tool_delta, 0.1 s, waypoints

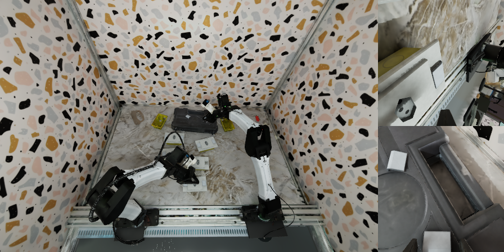R 137 800 699, -59 70 40, 58 2 81, 40. L 66 793 258, 77 61 -20, 60 -79 -8, 0. Camera 882, 2 79 61, 100 -3 0

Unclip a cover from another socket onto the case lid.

R525472460503508491502 L500499500
